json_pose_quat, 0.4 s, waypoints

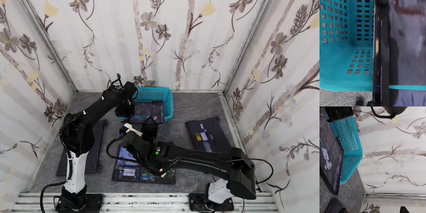R 267 -20 288, 97 -5 -24, 22 -21 95, 54. L 421 118 133, 19 0 -98, 2 -100 0, 2. Camera -131 -60 885, 64 -1 -77, 0 -100 1
{"right": {"position": [0.267, -0.020, 0.288], "rotation": [0.404, 0.620, 0.483, 0.468], "gripper": 0.054}, "left": {"position": [0.421, 0.118, 0.133], "rotation": [0.001, 0.995, 0.009, 0.097], "gripper": 0.002}}

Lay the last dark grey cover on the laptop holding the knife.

{"right": {"position": [0.266, -0.008, 0.281], "rotation": [0.401, 0.623, 0.488, 0.461], "gripper": 0.055}, "left": {"position": [0.420, 0.118, 0.141], "rotation": [0.004, 0.995, 0.010, 0.095], "gripper": 0.000}}
